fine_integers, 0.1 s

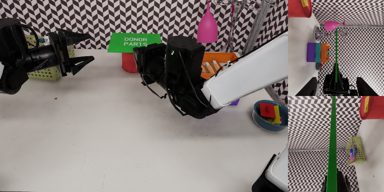R 352 -32 207, 86 50 -1, -2 0 -100, 4. L 367 105 207, 50 -86 -1, 2 -1 100, 60. Camera -157 -24 480, 76 -5 -65, -4 -100 3
35234,-3227,20651,-14232,8252,-8049,392,36718,10470,20702,15414,4281,4004,5970

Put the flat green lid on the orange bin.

35209,-3236,20350,-14330,8267,-8032,0,36715,10471,20707,15405,4285,3999,6004
